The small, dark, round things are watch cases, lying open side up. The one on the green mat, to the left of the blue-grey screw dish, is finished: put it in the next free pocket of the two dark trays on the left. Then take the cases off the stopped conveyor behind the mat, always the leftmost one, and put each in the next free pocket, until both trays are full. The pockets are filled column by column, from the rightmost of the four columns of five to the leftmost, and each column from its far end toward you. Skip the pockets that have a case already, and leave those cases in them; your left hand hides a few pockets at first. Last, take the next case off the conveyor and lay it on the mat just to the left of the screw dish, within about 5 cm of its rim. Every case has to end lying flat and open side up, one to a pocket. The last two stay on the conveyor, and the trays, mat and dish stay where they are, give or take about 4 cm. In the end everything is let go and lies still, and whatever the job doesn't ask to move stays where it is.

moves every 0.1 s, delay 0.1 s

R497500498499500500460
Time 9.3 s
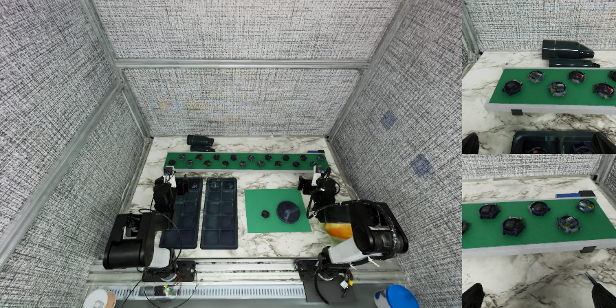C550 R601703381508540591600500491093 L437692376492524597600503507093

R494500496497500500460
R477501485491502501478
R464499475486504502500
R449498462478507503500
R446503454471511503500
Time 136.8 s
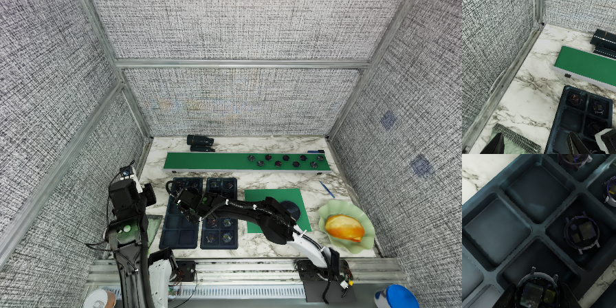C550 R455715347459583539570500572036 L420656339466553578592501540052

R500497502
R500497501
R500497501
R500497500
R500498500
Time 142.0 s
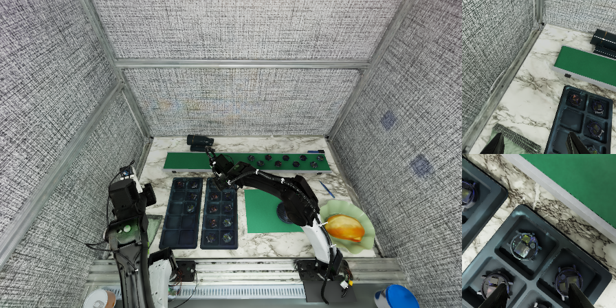C550 R492706379470587540579500561052 L420656339466553578592501540052

R556477553502501503500
R557477553502501503500
R555475553502501502500
R554478553501501502500
R548491546499500500500
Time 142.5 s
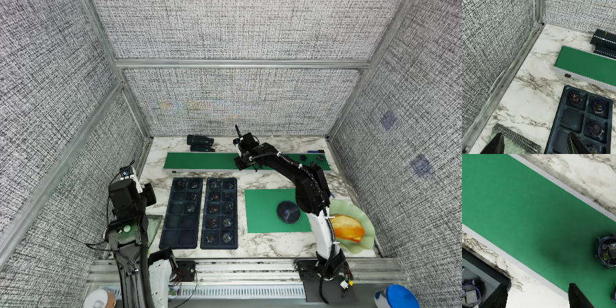C550 R520697408471584546585500553052 L420656339466553578592501540052

R543507536496499499500
R526521519494498498500
R513526508495497499500
R499525500496496500500
R492522499498496501500
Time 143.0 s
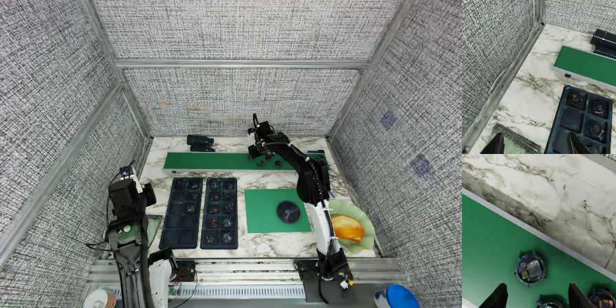C550 R534702420474586544587500550052 L420656339466553578592501540052

R493518500499497501500
R494515500
R494511499
R495507499
R495506498
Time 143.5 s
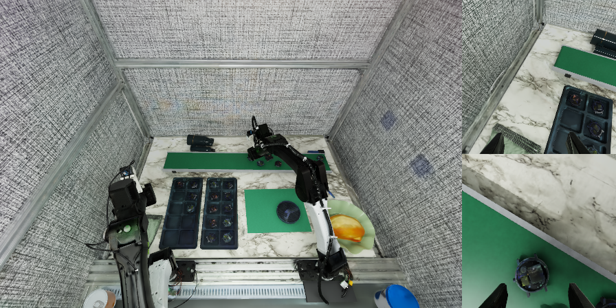C550 R533705420474586544586500551052 L420656339466553578592501540052

R495506498
R495506498
R496506498
R496505498
R497503498
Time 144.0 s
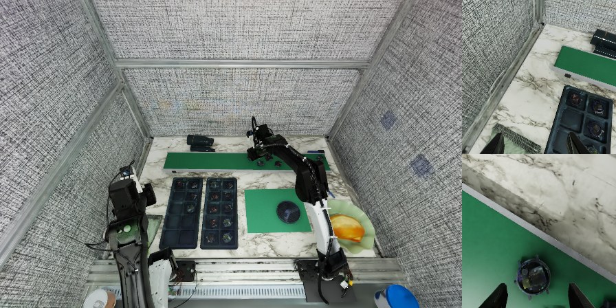C550 R533707420473586543585501552052 L420656339466553578592501540052

R498501499
hold
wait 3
R500504501
R499509502
R498514503
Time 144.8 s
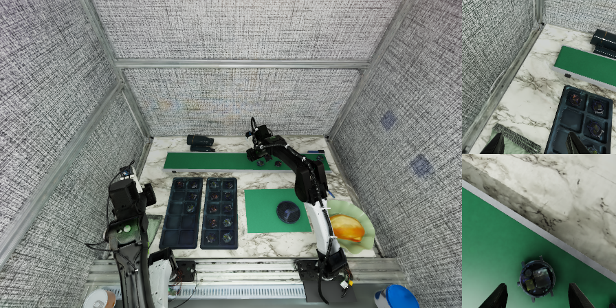C550 R532708420472586543585501553052 L420656339466553578592501540052

R498519503
R498517503
R498512503
R497504503
R498500502
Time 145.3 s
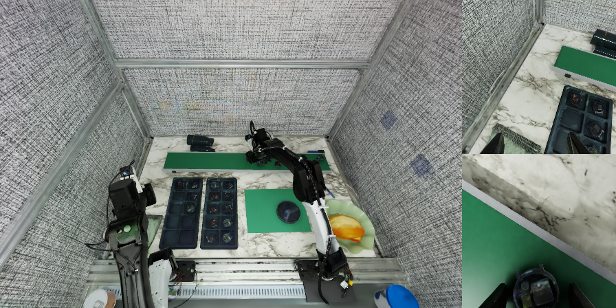C550 R531714421472587542585502553052 L420656339466553578592501540052

R498499501
hold
hold
hold
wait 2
R501500500500501500474
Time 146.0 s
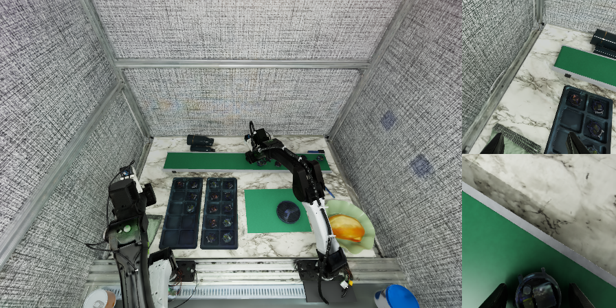C550 R531714421472586543585501553052 L420656339466553578592501540052

R501500500500501500474
R501499500500501500486
R501499501500501500491
R501499501500500500491
R501499500500500500491
R501495500
R501492499
R502480496
R504469494
R504458490
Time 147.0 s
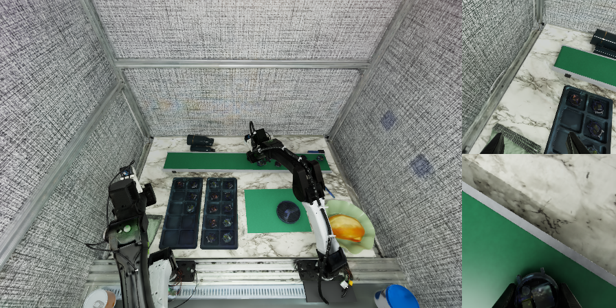C550 R531714421472586542585502553036 L420656339466553578592501540052

R503447487
R492444479
R480445472505498501490
R463456456505496502490
R452471443503495501490
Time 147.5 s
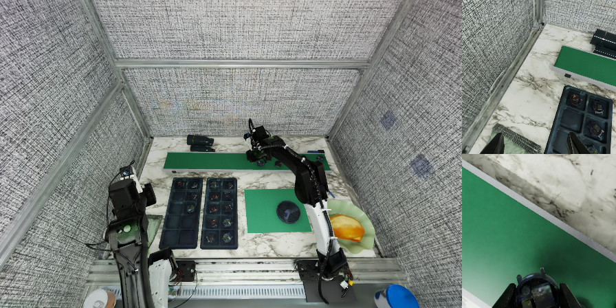C550 R526704411472588539584502555036 L420656339466553578592501540052

R446481438503496502490
R444482440505497502490
R446480443506498503490
R447475447507499504490
R447473448507500505490
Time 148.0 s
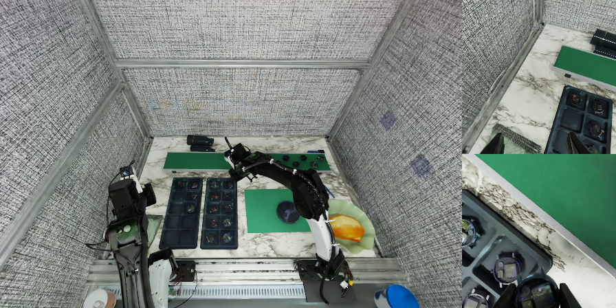C550 R505707384471590533577502563036 L420656339466553578592501540052

R447475447506500505490
R448477446506500505490
R448480445505500504490
R448481445505501504490
R446482447504501504490
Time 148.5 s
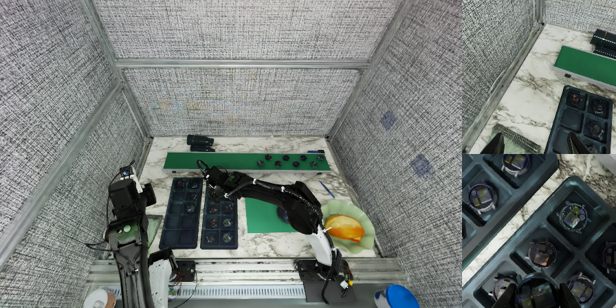C550 R480704354466588534571501570036 L420656339466553578592501540052

R447488448503501502490
R452498448502501499490
R465506459501502498490
R475509469501502497490
R488514488501504497490
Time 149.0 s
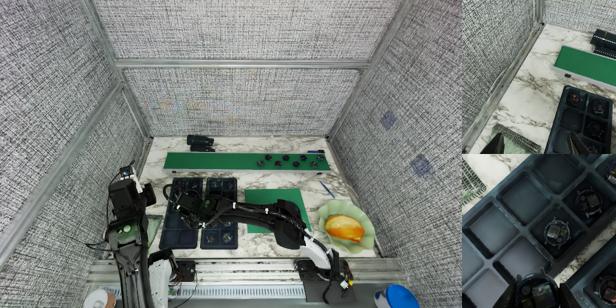C550 R457705330460586532567503574036 L420656339466553578592501540052

R494517502502504498490
R498519510503504499490
R497519511503503500490
R497514510503503500490
R498510509503503500490
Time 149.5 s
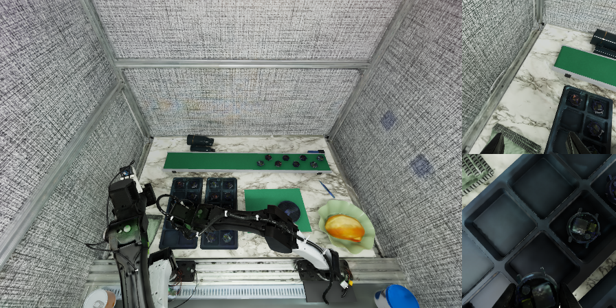C550 R455712328463587533568502573036 L420656339466553578592501540052

R499504509503503500490
R499499509503502501490
R499497508503502501490
R500497508502502501490
R501498508
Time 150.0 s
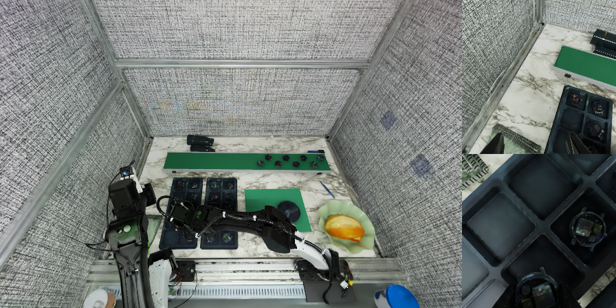C550 R455714329463587533569501573036 L420656339466553578592501540052

R501498508
R501498507
R501498506
R500498504
R500499502
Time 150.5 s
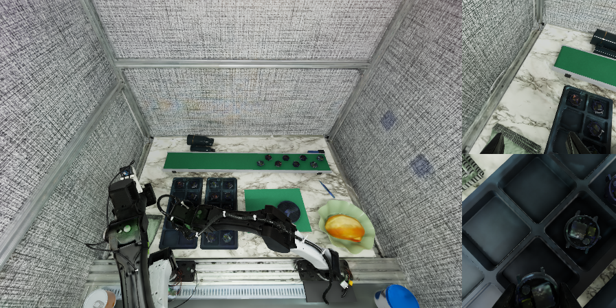C550 R455714331464586535570500572036 L420656339466553578592501540052

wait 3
R498504500
R497508501
R496514501
R496518502
R497516502
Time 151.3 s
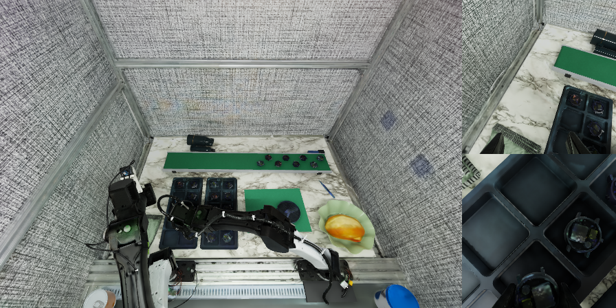C550 R454717331463586535570500572036 L420656339466553578592501540052

R497513501
R498507501
R499504500
R500503500
R501503499
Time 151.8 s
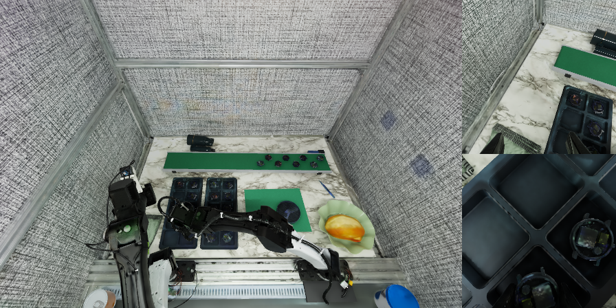C550 R453719331463586535570501571036 L420656339466553578592501540052

R501503499
R501503499
R502503499
R502503499
R502503499
R501502499
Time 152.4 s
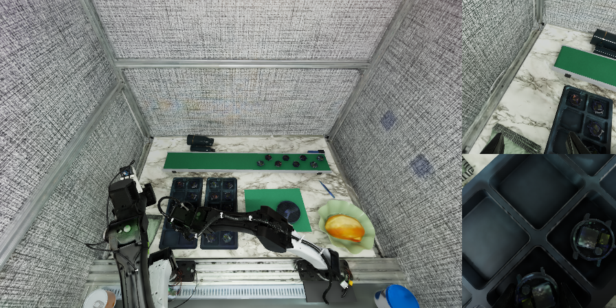C550 R453720331463586535570501571036 L420656339466553578592501540052

hold
hold
hold
R500501500500499500514
R500501500500500500507
hold
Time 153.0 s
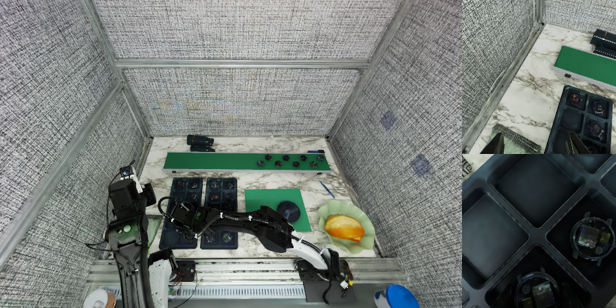C550 R454720332463586536570500571046 L420656339466553578592501540052

R500500498
R500500498
R500500498
hold
R501496498
R502493498
R504481498
R507469497
R510456497
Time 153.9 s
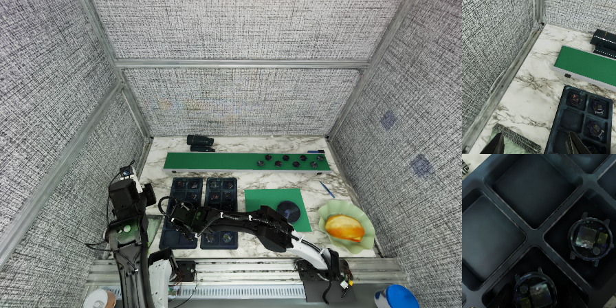C550 R454720332464586536570500571043 L420656339466553578592501540052

R513444497
R520439506500498501510
R525438514501496503510
R539449531501493504505
R553463545501491503500
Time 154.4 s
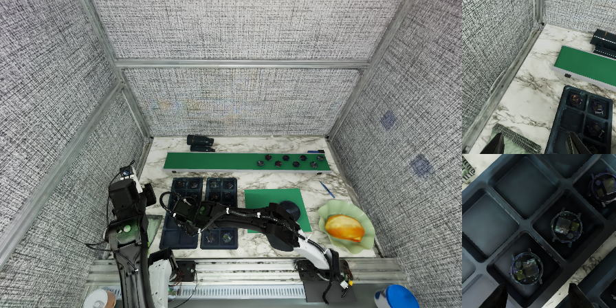C550 R462708334465588534568499573052 L420656339466553578592501540052

R559473555501489504500
R555474558502486506500
R551472556503484507500
R547469554504481508500
R547468552504480508500
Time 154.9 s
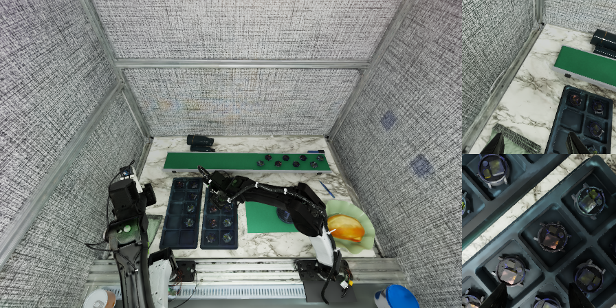C550 R492708359466590528563500577052 L420656339466553578592501540052

R549470551504480508500
R551472550504480507500
R552475549504479506500
R553475547503479505500
R552475548503478505500
